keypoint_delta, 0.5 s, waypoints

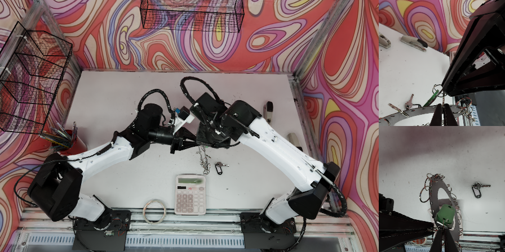R 68 689 344, -17 95 25, 97 21 -15, 2. L 38 708 346, 97 21 -10, 1 -49 -87, 1. Camera 932, 1 87 50, 100 -1 0

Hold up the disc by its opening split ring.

R503497512498507464490504464 L501505507497506487500495482
